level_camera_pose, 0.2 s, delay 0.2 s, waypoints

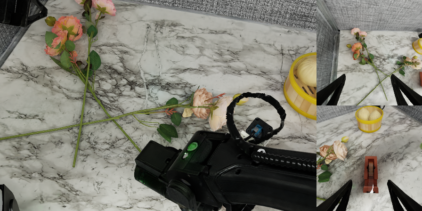R 145 601 300, 50 68 54, 72 3 -70, 76. L -267 458 577, 39 70 60, 90 -16 -40, 93. Camera 711, 0 80 60, 100 0 0
R536650325550568554572503430076 L433614394539570560590484460093

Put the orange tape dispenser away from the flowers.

R537653324554566553571499429075
